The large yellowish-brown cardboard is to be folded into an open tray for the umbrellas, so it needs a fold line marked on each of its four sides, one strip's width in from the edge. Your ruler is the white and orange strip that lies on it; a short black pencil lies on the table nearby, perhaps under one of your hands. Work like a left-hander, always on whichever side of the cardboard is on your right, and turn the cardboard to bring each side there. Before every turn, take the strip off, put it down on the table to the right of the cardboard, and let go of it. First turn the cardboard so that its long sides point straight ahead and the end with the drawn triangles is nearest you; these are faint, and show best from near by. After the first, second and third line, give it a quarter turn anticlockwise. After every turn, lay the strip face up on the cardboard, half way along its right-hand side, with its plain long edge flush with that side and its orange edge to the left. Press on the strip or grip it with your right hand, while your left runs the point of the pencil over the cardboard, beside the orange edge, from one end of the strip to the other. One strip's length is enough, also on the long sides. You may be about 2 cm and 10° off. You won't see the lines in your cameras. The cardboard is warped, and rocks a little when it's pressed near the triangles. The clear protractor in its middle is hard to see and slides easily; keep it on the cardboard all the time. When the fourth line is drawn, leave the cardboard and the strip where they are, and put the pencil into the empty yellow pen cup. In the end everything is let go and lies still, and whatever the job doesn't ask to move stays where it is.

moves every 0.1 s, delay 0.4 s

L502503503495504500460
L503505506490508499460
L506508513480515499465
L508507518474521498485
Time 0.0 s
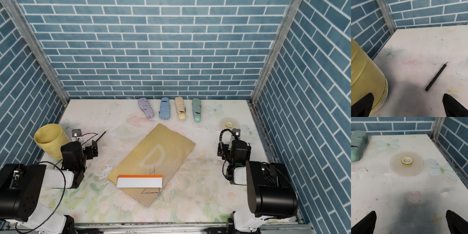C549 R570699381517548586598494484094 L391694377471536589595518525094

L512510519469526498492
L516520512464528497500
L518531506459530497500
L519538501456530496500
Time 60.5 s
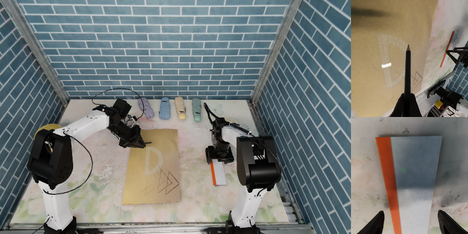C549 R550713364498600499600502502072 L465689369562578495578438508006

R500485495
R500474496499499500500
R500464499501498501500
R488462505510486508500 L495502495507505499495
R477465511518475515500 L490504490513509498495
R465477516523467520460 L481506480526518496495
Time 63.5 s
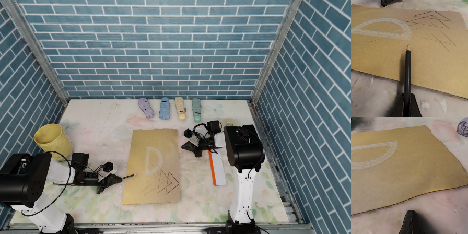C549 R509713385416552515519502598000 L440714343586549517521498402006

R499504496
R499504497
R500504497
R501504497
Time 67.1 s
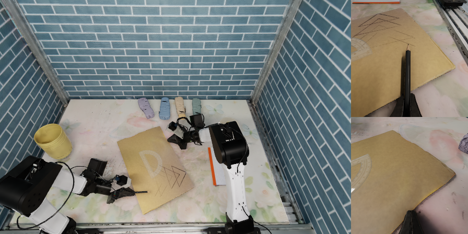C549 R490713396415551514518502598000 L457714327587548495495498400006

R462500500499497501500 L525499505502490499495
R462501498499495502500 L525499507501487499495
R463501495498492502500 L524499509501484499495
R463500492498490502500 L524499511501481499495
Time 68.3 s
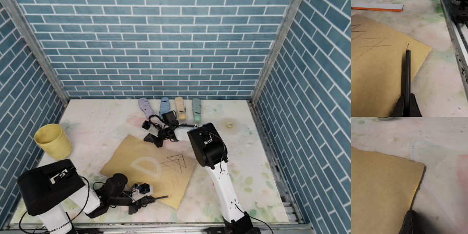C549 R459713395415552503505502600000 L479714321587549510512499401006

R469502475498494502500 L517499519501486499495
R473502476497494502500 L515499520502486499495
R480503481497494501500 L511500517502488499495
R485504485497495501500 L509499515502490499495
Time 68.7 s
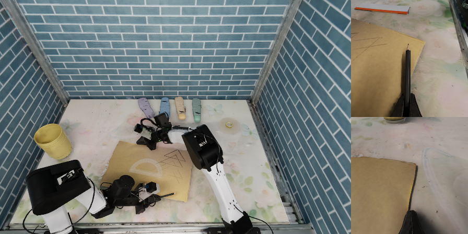C549 R450712390414552500501501600000 L485714323585549516519499402006

R489501493497496501500 L506497508501492499495
R491497500498497501500 L506495502501494499495
R491484505498497501500 L506483497501495499495
R491472509 L506471492501497499495
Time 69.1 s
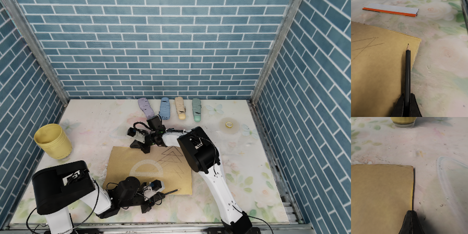C549 R444712384414551496496501600000 L488714325584550524528499404006

R492473508500498502500 L506472494501498498495
R492473508503498504500 L506480499501498497495
R492475508505498506500 L504494503
R491475509506498507500 L505496503
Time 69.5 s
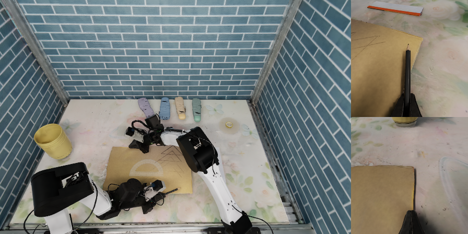C549 R443712384415553494495505600000 L488713325581551527532500405006

R490473510507498508500 L508492504501499496495
R490473510507498508500 L509489504502499495495
R491475509507498508500 L509489504502499495495
R493479507506498507500 L509490503502499496495
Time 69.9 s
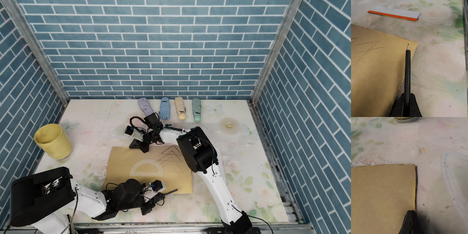C549 R443712384418556491496510599000 L488709323581552528532500405006

R495484504504498505500 L507492502502500496495
R497487503503498504500 L504495501
R498490502502499503500
R500494501
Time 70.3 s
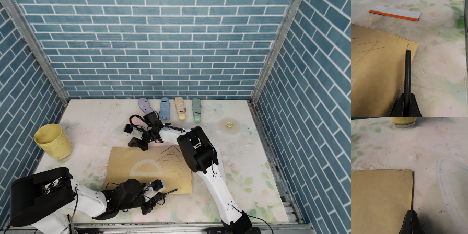C549 R442709385416554492495507600000 L488708323581551528533500406006

R501497501
R502498500 L499502500
R502498500 L499503500
R501498500 L499503499
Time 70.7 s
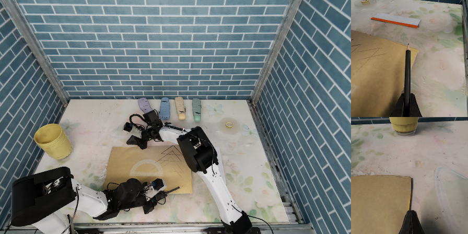C549 R441706386414551492494504600000 L490706324582548529533500406006

L499501499
hold
hold
hold
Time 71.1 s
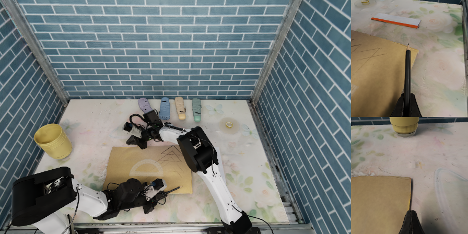C549 R440706386414550492493504600000 L490706324582548529533500406006

hold
hold
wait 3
R501502500
R501502500
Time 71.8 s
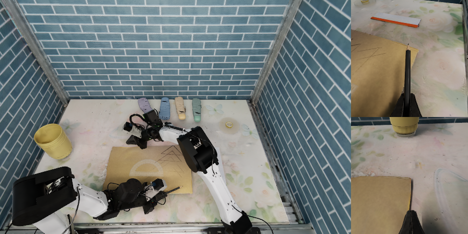C549 R440705386414550492493504600000 L490707324582548529533500406006

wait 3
R501488500 L499494500498499501495
R502475500499501499500 L499488500497499501495
R526470495494511493500 L500484500487495503495
R549469491489521487500 L502485500477492505495
R570480488484530482540 L502487500469489508495
R579493492482535480540 L498492498464488510495
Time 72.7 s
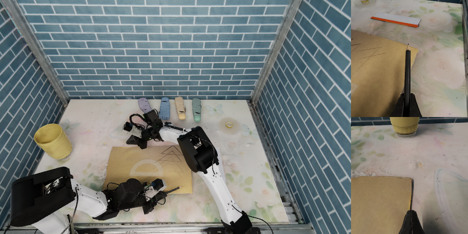C549 R441705386414550492493504600000 L490706324582549529533500406006

R582507492480537478540 L492499495460488512495
R582517489478537477537 L488501493459489513495
R582518486477537477529 L487499492458489513495
R584515485478537477512 L487496492459489512495
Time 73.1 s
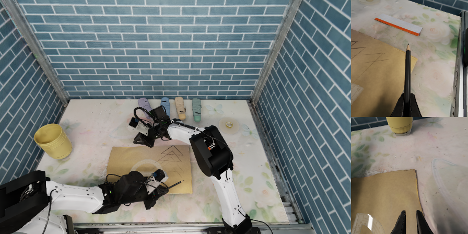C549 R455693381419559502511513599026 L492697325580553527540485410006

R586513483478537476500 L486495492459489511495
R587513481477537476500 L484498491458489511495
R587514478476537476500 L483502491457489512495
R588515475475536476500 L482502490457489512495
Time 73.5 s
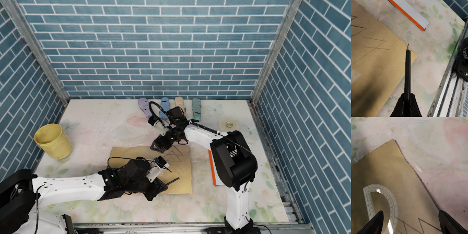C549 R477693378434574514544523587074 L490694326573566518552463423006

R589517472475536475500 L483500491457489511495
R589518470475536475500 L483498491458489510495
R587522469475536476500 L483496491458489509495
R586525469475535476500 L483495491457490509495
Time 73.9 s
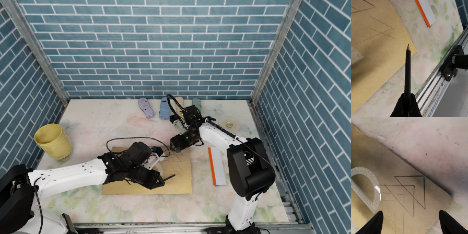C549 R506693375459589519579524556075 L487690327567574500565442451006

R571524472481525482500 L486495490463491507495
R556524476486514487500 L489495489468493506495
R532520481489505492500 L493496487477496504495
R516513488493501495500 L497496489484498503495
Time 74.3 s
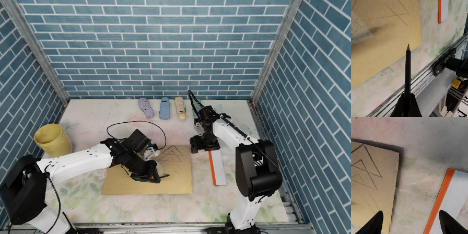C549 R529696370481598511596516524075 L483688328563576484573435478006

R506509493495498496500 L499498492489499502495
R504509494495498497500 L499499494491499501495
R504508495495498497500 L500499495492500501495
R504507495495498497500 L500499496492500501495
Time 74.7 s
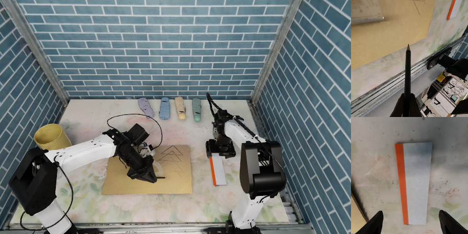C549 R549701365495600502600505500075 L480687328561573470577437501006

R503507496496499497500 L500500497494500501495
R502506497497499498500 L499500498496499500495
R501504498 L499499498
R500502498
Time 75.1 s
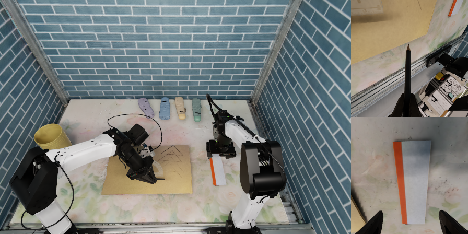C549 R549701364496600501600504500075 L479686326560572467578437504006

hold
hold
hold
hold
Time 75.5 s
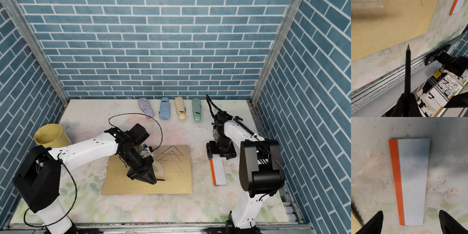C549 R550703364498600499600502501075 L479686326561571463578437508006

R499509497
R499517495
R499525493
R499527496
R499523502
R499518507504500500500
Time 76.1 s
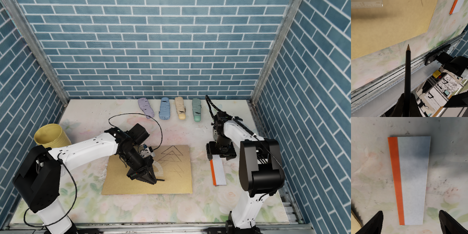C549 R550704363498600498600502501075 L480686326561570463578437508006

R499513510504500501500
R499512508504500501500
R500508506503500501500
R500505504
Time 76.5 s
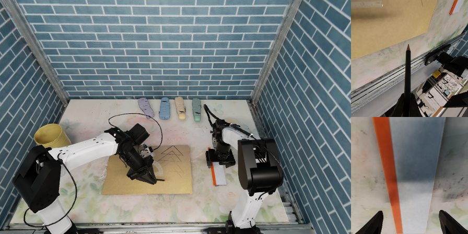C549 R550712358499600494600502502075 L479686326561570463578438508006

R500502505
R500502503
R500502503
R500502503
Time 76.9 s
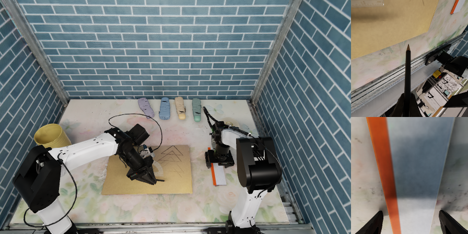C549 R550715360498600496600502502075 L479686326560571463578438508006

R500502503
R500502503
R500502503501501500478
R500502503501501500478
R500502503501501500488
R501502503501501500495
R501502503501501500495
R501502503501501500495
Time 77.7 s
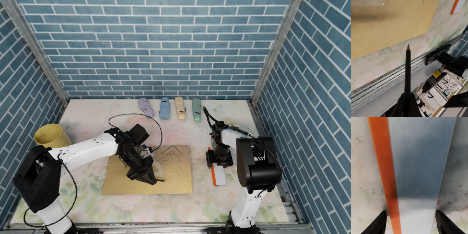C549 R550715360498600496600502502065 L479686326560571463578438508006

R501495503501501500505
R500489503
R489475502
R477461501
R458461499
R445465494
R440472490501504500500
R441476489500506499500
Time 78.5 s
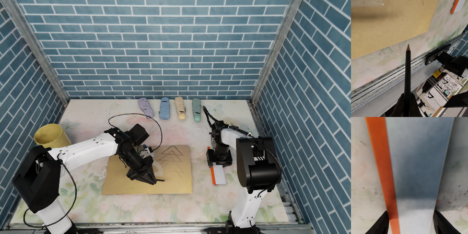C549 R549714361498600496600502503058 L479686326560570463578438508006

R442482491500507499500
R443488493499507499500
R463503493498507498500
R482512494499507498500
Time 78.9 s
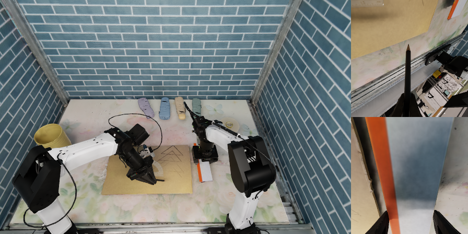C549 R533707360498600498600502507058 L479686326560570463578438508006

R498514497500507499500
R503513500501506499500
R502507501501504500500
R502502502
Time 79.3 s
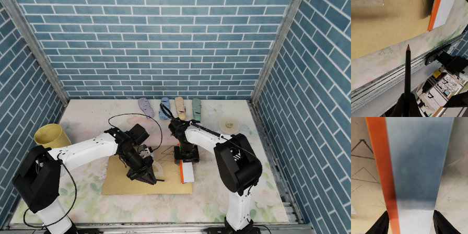C549 R512706358499600498600501507058 L479686326560571463578438508006

R502498501
R503498500
R503498499
R503498498
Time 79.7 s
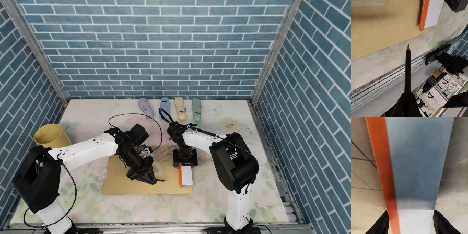C549 R512710357500600497600500503058 L479686326560571463578438508006

R503497498
R503497498
R502497500
R501497500
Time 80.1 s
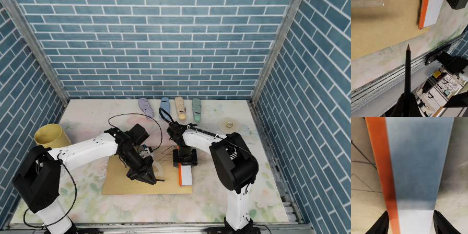C549 R512710357499600498600501503058 L479686326560571463578438508006

R500496500
R499496500
R499497500
R499497500
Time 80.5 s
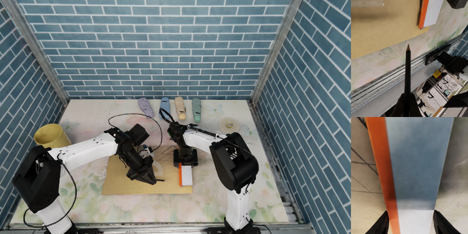C549 R512711357500600497600500501058 L479686326560571463578438508006

R500497500
R500497500
hold
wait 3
R500504500
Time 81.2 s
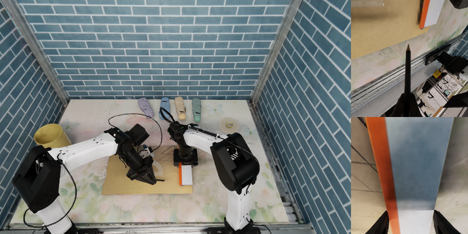C549 R512710358499600498600501501058 L479686326560571463578438508006

R500508500
R500507500499500500516
R499506501500500500516
R498505502500499500510
R498505502
R498505503
R498505503
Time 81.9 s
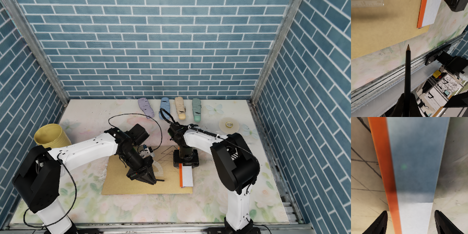C549 R513710357500600497600500501068 L479686326560571463578438508006

R499494502
R499483501
R499480502
R498480503
R508489499
R517496497500500502500
R515502497501500502476 L505502498
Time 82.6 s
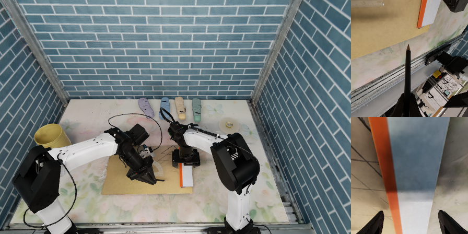C549 R512709357500600497600500501073 L479686326560571463578438508006

R509506498501499502476 L511504497
R499507501501498502487 L520508493
R495506502502497502500 L529512491
R495507502501497502500 L531520491
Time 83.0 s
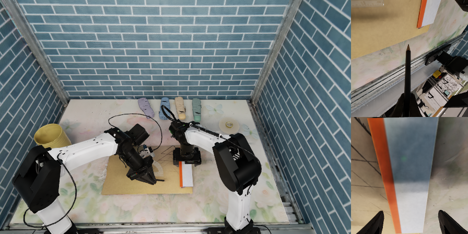C549 R514707357500600497600500501073 L479686326560571463578438508006

R496509499 L529528495
R497511499 L521531500
R497513498 L515529502
R497511498 L511524503
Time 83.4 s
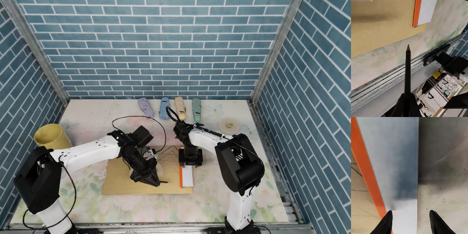C549 R518709357500600498600500499050 L484687323561570463577437507006

R497509498 L509523503
R497507498 L503523503
R497506498 L499524504
R498506497 L498519503
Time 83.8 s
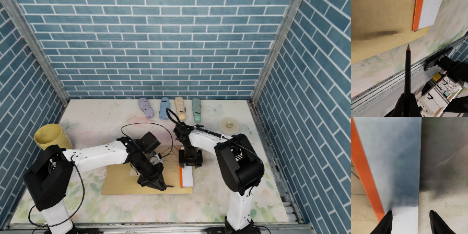C549 R517711357499600498600501499050 L489693322561571463578438509006

R498506497 L500514503
R498506497 L502510502
R498505497 L501511502
R498504497 L501511501
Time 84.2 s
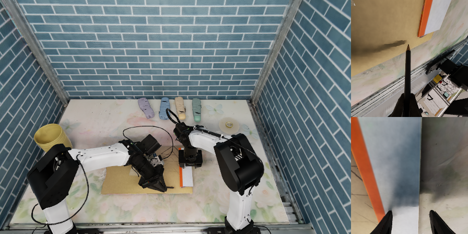C549 R517712357499600499600501499050 L489697323561571464578438509006

R498504497 L501511501
R499503497 L500510500
R499503497 L499510500
R499503497 L498509499499501503495
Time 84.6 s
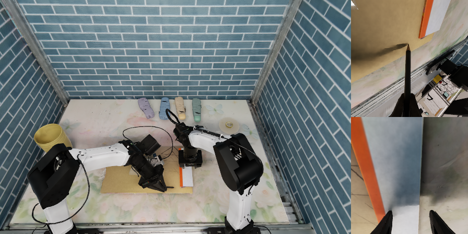C549 R517712358499600499600501501049 L489698323561570464577437509006

R499503497 L497509499499500504495
R499503497 L497508499499500504495
R499503497 L497507498498500504495
R499503497 L497507498498500504495
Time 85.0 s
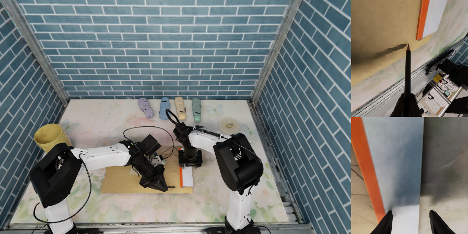C549 R517712358499600499600501501049 L490698324563569464576435507006

R499504497 L499505503500499504495
R499503497 L500503507501497504495
R499503497 L501503517503495505495
R499503497 L500503526506494505495
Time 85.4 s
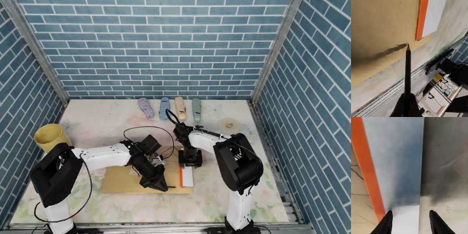C549 R517712358499600499600501501049 L490699324563568463575434507006

R499503497 L500504535508492505495
R499503497 L499505538509491505495
R499503497 L499505539507492505495
R499503497 L499504540506494504495
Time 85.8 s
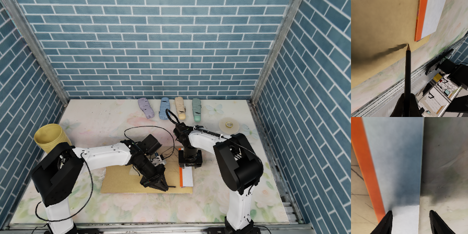C549 R517712358499600499600501501049 L491699325563569464575435507006

R499503497 L498504540504495504495
R499503497 L496504537503497504495
R499503497 L495504535502498504495
R499503497 L494503533501499504495
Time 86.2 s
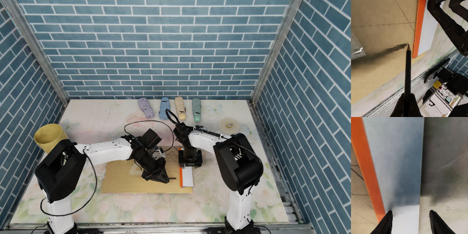C549 R517712358499600499600501501049 L492699334564571471576435507006

R499503497 L494503531501499504495
R499503497 L494504530501500504495
R499503497 L494504530501500504495
R499503497 L494504530500500504495
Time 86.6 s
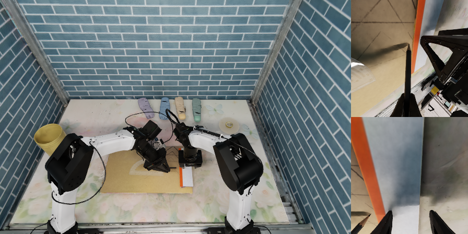C549 R517712358499600499600501501049 L492700346565572475575435508006

R499503497 L494504531500500504495
R499503497 L494504530500500504495
R499503497 L494504528500500504495
R499503497 L494504527499500504495
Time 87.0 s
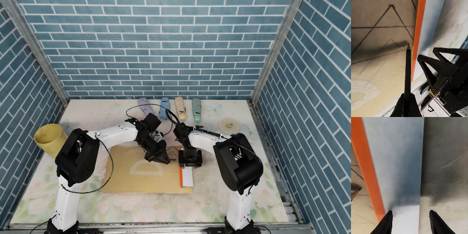C549 R517712358499600499600501501049 L492700356565572475575435508006

R499503497 L494503521499500504495
R499503497 L494503516499500504495
R499503497 L494502506498500503495
R499503497 L495502501498500503495
